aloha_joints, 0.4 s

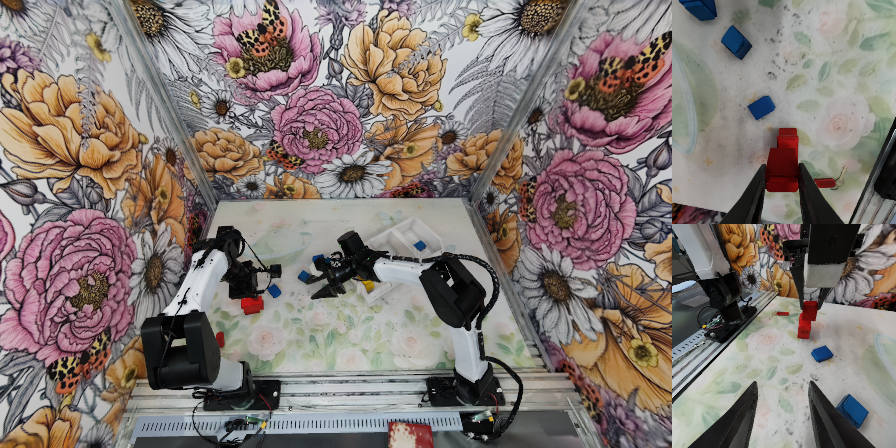R joints 41 119 75 -1 -62 -39, 260 120 114, -32 88 -35, 94 34 -2, 50. L joints 6 84 65 -68 12 86, 256 294 119, 8 -20 -98, -98 -17 -4, 31. Camera -136 54 887, 65 -1 -76, -2 -100 0
[0.101, 1.458, 1.135, -1.194, 0.210, 1.505, 0.33, 0.722, 2.074, 1.317, -0.024, -1.076, -0.688, 0.54]

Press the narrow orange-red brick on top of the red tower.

[0.114, 1.473, 1.129, -1.202, 0.207, 1.519, 0.21, 0.722, 2.080, 1.319, -0.017, -1.071, -0.682, 0.54]
